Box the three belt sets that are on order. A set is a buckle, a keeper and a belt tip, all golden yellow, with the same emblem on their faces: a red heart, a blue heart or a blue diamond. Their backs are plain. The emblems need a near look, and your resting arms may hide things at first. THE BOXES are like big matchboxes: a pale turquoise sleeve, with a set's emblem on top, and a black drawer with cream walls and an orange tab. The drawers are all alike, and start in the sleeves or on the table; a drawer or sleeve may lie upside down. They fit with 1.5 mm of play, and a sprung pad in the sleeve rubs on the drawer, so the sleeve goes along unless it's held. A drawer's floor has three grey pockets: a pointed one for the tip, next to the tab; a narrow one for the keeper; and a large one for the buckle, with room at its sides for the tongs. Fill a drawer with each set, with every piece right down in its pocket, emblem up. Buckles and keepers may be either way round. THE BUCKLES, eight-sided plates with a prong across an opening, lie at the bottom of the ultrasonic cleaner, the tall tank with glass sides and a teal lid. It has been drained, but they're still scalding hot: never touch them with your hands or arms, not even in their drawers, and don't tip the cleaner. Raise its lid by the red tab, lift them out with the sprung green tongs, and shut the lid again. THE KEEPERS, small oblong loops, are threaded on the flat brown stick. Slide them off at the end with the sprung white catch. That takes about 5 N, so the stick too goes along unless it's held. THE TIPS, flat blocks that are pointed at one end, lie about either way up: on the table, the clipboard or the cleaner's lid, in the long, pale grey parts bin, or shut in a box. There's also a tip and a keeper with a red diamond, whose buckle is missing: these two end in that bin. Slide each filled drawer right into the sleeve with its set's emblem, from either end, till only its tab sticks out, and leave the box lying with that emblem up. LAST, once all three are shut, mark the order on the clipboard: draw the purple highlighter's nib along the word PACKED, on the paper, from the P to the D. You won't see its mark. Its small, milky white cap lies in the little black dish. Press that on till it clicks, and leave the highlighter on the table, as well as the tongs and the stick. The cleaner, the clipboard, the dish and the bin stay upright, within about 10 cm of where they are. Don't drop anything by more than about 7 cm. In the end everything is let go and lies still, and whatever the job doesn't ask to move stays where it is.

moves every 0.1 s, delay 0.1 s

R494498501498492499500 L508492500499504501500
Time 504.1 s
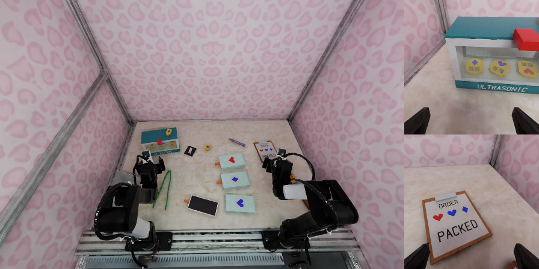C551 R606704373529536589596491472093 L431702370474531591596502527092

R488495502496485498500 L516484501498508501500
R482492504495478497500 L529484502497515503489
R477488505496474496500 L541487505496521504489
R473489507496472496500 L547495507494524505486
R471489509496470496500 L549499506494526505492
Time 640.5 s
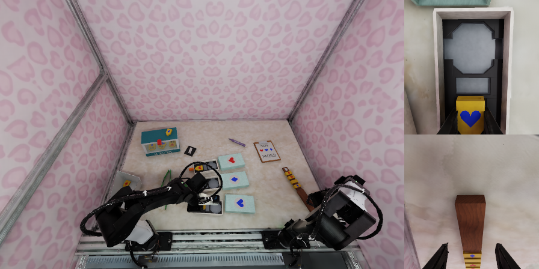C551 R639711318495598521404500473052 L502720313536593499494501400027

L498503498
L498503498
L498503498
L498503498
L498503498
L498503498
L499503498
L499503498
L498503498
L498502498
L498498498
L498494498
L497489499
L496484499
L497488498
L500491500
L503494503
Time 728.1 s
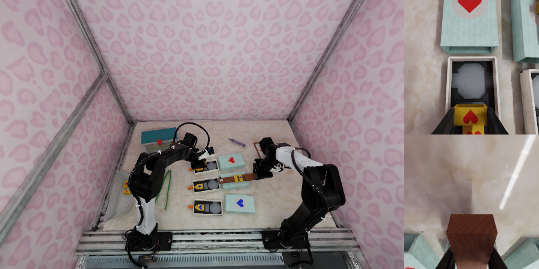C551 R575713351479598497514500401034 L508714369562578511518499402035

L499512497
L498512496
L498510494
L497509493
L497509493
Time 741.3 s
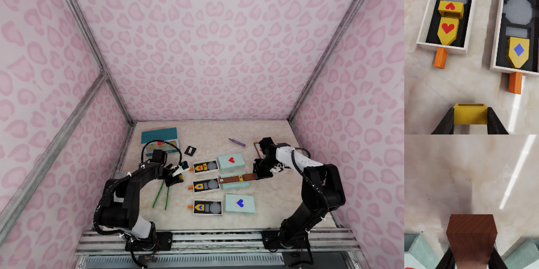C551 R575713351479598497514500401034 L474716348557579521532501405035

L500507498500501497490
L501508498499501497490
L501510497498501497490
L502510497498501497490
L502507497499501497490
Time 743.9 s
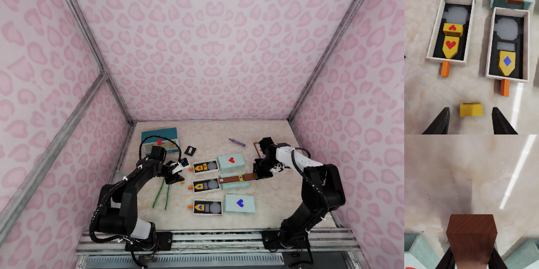C551 R575713351479598498514501401034 L480706346562577518528500404048

L542482500
L541481507502499500500
L541482511504498500500
L542484514505498500500
L543487515505498500500
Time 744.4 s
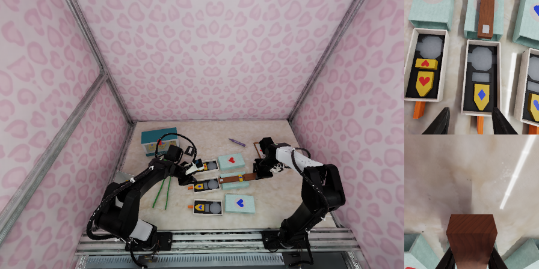C551 R575713351479598498514501401034 L496703343564576511522495403048

L544488515505498500500
L545487516506498500505
L547487516507498499505
L546486517507498499500
L547486517507499498500
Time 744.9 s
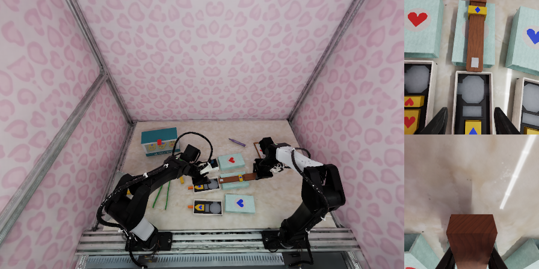C551 R575713351479598498514501401034 L513703342564576507518494402052

L548486517507499498500
L549486515507499497500
L550488514507499497500
L550489514507499497500
L547489514507498497500
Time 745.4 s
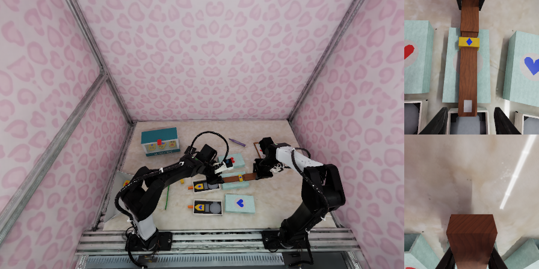C551 R575713351479598498514501401034 L530703343565576504514494401052

L535488514507498497500
L531488513508497497500
L528489514508498497500
L529490513508498497500
L527490512507498497500
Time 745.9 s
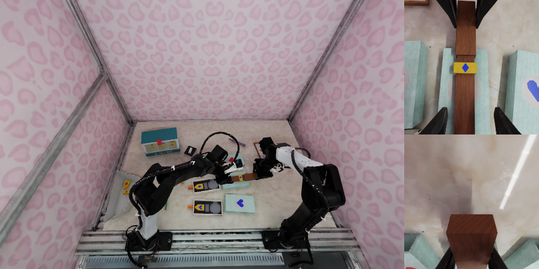C551 R575713351479598498514501401034 L541705344565576504513494401052

L524489512507498497500
L522488512507498497500
L521487512507498497500
L520488512507498497500
L520488511507498497500
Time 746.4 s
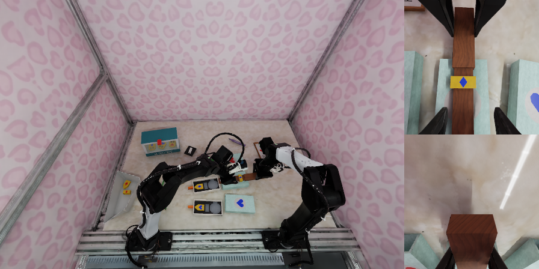C551 R575713351479598498514501401034 L546706344565576503512494401052

L519488511507499497500
L517487511508498497500
L514486511508498497500
L512486511507498497500
L512486511507498497500
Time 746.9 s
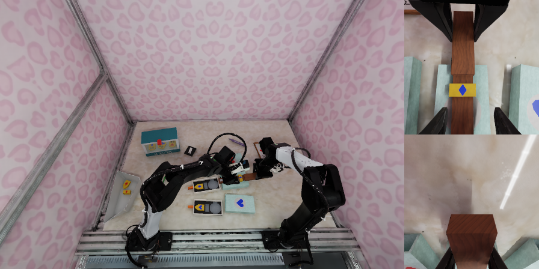C551 R575713351479598498514501401034 L549707344566575503511494401052

L512486511507498497500
L511487511507498497500
L510488509506498497500
L506493506504499498500
L503496503
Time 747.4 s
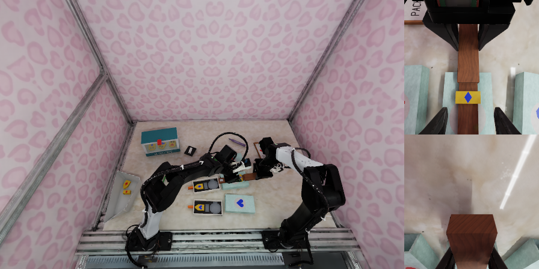C551 R575713351479598498514501401034 L551704346567574507513499401052

L501498502
hold
hold
hold
L503507500
L505513500
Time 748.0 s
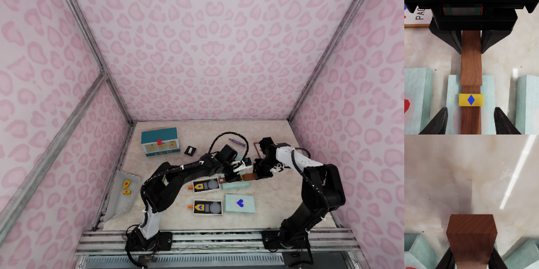C551 R575713351479598498514501401034 L552704347567573509513500401052

L505513500
L505513500
L504511500
L503511501
L503512500
